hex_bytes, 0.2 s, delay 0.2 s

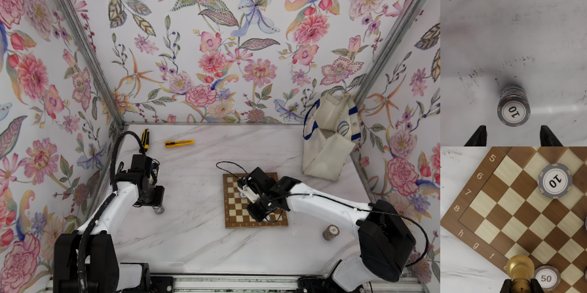R 128 802 361, -18 96 22, 76 -1 65, 19. L -241 790 398, 2 96 28, 100 0 -7, 49. Camera 888, 0 77 64, 100 0 0

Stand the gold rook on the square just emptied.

7EA7FB8408007F680CF2C8057FB7FE8008008007DE
